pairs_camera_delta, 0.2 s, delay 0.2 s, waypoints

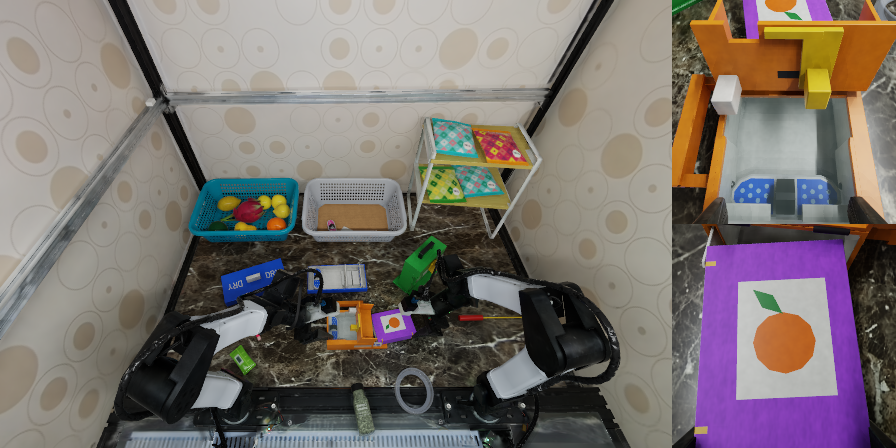R 217 280 860, -62 58 53, -17 -76 63, 80. L -22 279 829, 77 38 51, 3 77 -63, 65. Camera 875, 0 -64 -77

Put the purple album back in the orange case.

R: position x=-12 y=-4 z=+3 rotation rx=+0.7 ry=+1.3 rz=+1.2 grip=-41 | L: position x=-3 y=+4 z=+2 rotation rx=-0.7 ry=-0.8 rz=+0.9 grip=+1
